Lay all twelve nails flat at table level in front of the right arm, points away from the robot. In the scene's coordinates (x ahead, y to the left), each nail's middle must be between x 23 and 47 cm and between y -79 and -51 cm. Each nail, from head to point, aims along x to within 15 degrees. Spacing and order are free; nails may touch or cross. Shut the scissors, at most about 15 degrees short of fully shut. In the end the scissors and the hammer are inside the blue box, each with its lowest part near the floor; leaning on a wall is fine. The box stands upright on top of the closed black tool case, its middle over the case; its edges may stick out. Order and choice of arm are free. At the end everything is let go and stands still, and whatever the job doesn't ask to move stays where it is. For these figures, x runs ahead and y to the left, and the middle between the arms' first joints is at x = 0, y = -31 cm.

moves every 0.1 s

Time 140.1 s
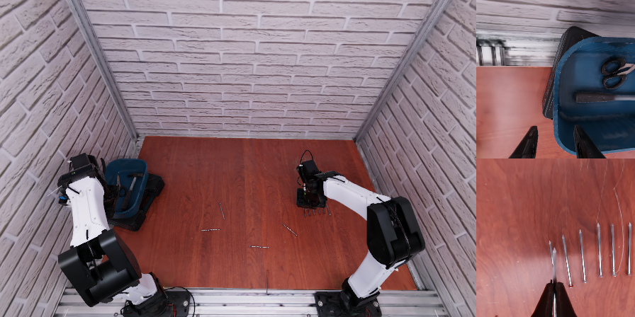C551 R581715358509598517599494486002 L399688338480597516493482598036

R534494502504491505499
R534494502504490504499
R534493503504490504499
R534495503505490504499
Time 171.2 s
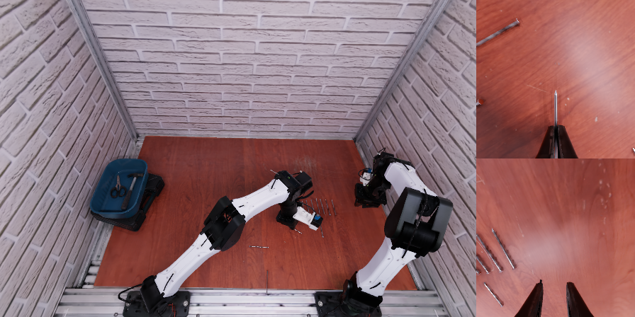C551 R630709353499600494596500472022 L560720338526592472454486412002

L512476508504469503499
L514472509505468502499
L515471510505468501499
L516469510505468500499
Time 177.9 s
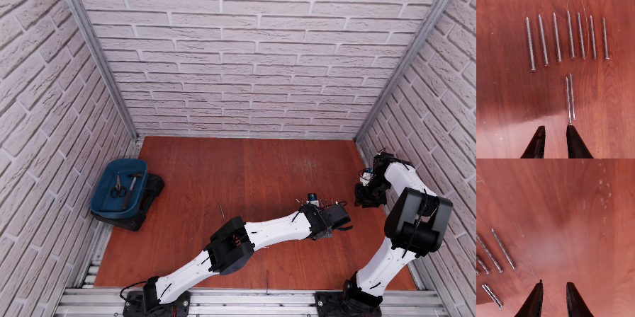C551 R630709353499600494596500472022 L578715334533588535594468490021

L472493500503525513500
L470484500503528513500
L469480499503530513500
L468481497502533513500
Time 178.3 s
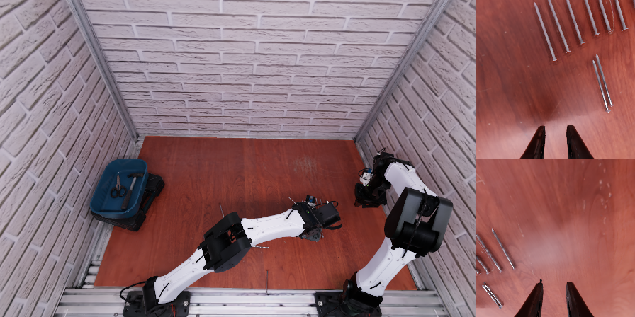C551 R630709353499600494596500472022 L567717334526592528593484466021

L464486493501535514500
L461490492500537515500
L460490491499538515500
L460489490498538513500
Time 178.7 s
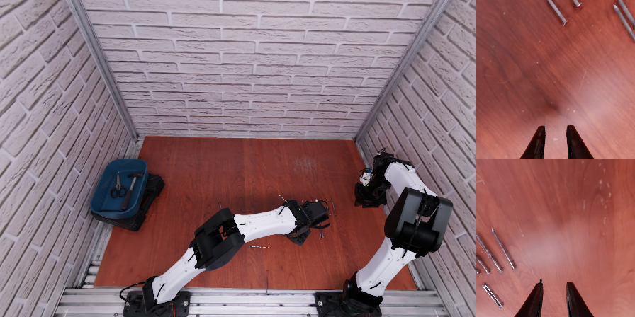C551 R630709353499600494596500472022 L555719332517597519578499438021

L460489488497539512500
L460489487496538511500
L461489486495538510500
L462490485494536508500
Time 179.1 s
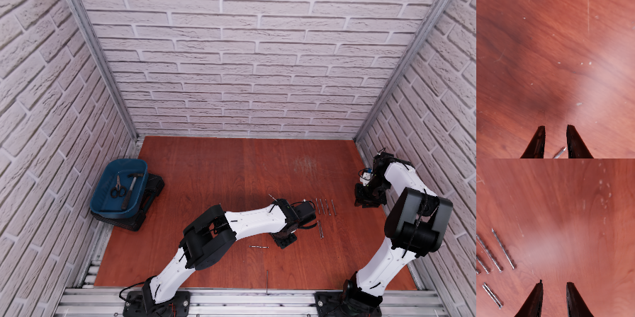C551 R630709353499600494596500472022 L542721329508599510552505415021

L463490485493535507500
L465490485493533506500
L469490485493530504500
L471490485493527503500
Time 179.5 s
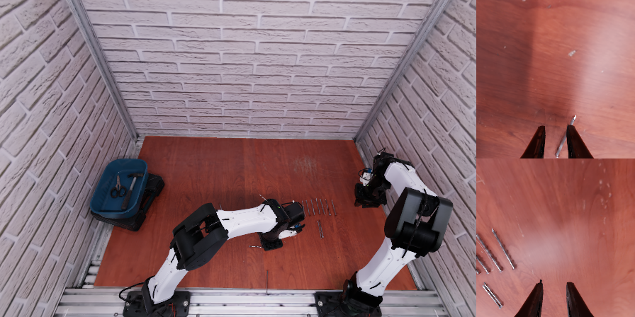C551 R630709353499600494596500472022 L531722325501600503524503403021

L475490486493524502500
L479489489494520501500
L483489491495516500500
L488488492496512499500
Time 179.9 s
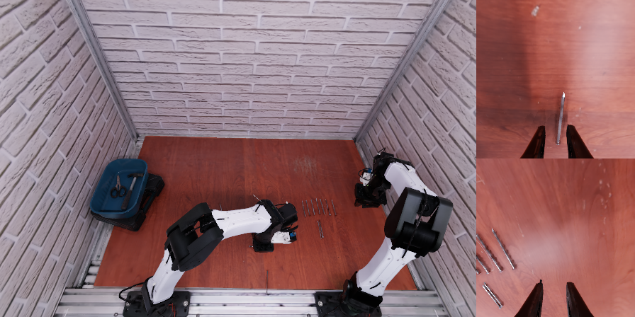C551 R630709353499600494596500472022 L525722323497600499506499400021

L492488494497507498500
L495487495497504498500
L496488496497502498500
L497488497498501498500
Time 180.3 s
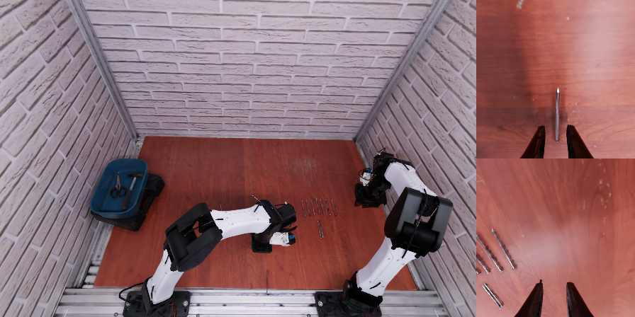C551 R630709353499600494596500472022 L525722322496600498502498400021

L497488497498501498500
L497488497498501497500
L497489498498501498500
L498493498
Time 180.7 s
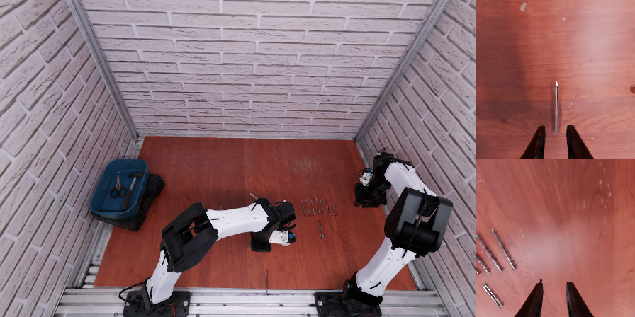C551 R630709353499600494596500472022 L524719322499600497501497400021

L498498498
hold
hold
hold
